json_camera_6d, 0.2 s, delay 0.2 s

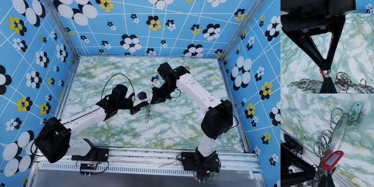R 71 48 832, -50 58 64, 82 9 56, 3. L 33 58 828, 88 5 46, 17 90 -41, 1. Camera 918, -1 -50 -87
{"right": {"position": [0.071, 0.048, 0.832], "rotation": [-0.270, -0.808, 0.524, 0.820, 0.093, 0.565], "gripper": 0.003}, "left": {"position": [0.033, 0.058, 0.828], "rotation": [0.436, -0.440, -0.785, 0.168, 0.897, -0.409], "gripper": 0.001}}

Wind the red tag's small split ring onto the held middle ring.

{"right": {"position": [0.070, 0.057, 0.834], "rotation": [-0.283, -0.768, 0.574, 0.827, 0.108, 0.551], "gripper": 0.000}, "left": {"position": [0.029, 0.061, 0.836], "rotation": [0.469, -0.369, -0.803, 0.120, 0.927, -0.356], "gripper": 0.000}}
